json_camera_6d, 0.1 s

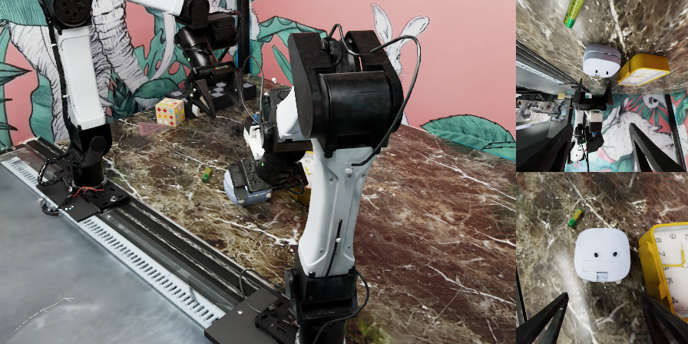R 5 29 969, -24 38 90, 93 -18 32, 93. L -65 -132 1028, 44 88 -19, 79 -28 55, 70. Camera 579, 0 -86 -51
{"right": {"position": [0.005, 0.029, 0.969], "rotation": [-0.283, -0.909, 0.306, 0.929, -0.181, 0.322], "gripper": 0.093}, "left": {"position": [-0.065, -0.132, 1.028], "rotation": [-0.431, 0.396, 0.811, 0.787, -0.275, 0.552], "gripper": 0.070}}

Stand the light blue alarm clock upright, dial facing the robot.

{"right": {"position": [0.000, 0.031, 0.982], "rotation": [-0.288, -0.907, 0.309, 0.929, -0.185, 0.321], "gripper": 0.094}, "left": {"position": [-0.065, -0.132, 1.028], "rotation": [-0.430, 0.397, 0.811, 0.787, -0.276, 0.552], "gripper": 0.070}}
